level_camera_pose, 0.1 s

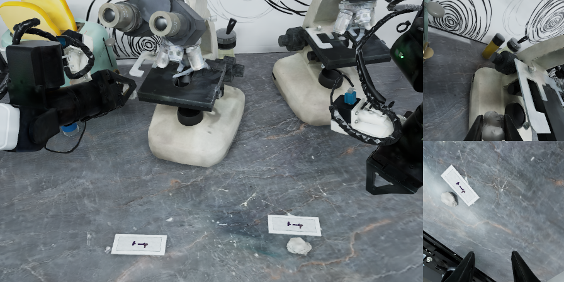R 247 410 286, -12 99 10, 68 1 74, 46. L -172 406 499, 47 39 79, 80 -57 -20, 22. Camera 553, -1 75 66, 100 2 0
R562603322488599510568501574046 L457602375547539579580443480022

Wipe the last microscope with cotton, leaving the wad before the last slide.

R562603322488599510567501574045 L461592376549527583578444472015
